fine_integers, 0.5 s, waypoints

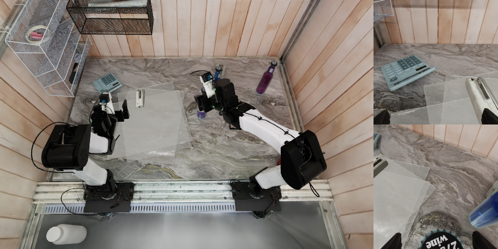R 368 -90 180, 72 42 -54, 51 -86 0, 69. L 375 311 108, 98 2 -20, 2 -100 0, 95. Camera -165 -12 924, 46 -1 -89, -1 -100 0
36816,-9011,17953,-24703,-6764,-13463,6947,37518,31115,10814,-24253,-236,-19818,9480

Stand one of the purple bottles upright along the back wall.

36816,-9011,17953,-24789,-6648,-13457,831,37518,31114,10817,-24252,-237,-19820,9480
